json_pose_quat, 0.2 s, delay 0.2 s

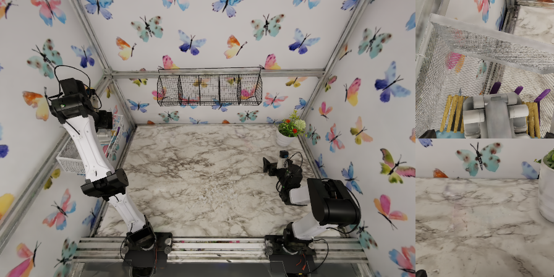R 372 -291 108, 96 13 -24, 13 -99 -3, 93. L 344 496 389, 50 36 -79, 29 -93 -24, 80. Camera -148 28 881, 65 3 -76, 3 -100 -2
{"right": {"position": [0.372, -0.291, 0.108], "rotation": [0.054, -0.785, -0.041, -0.616], "gripper": 0.093}, "left": {"position": [0.344, 0.496, 0.389], "rotation": [0.158, -0.940, -0.105, -0.285], "gripper": 0.080}}

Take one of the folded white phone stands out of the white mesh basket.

{"left": {"position": [0.346, 0.495, 0.386], "rotation": [0.152, -0.942, -0.103, -0.280]}}
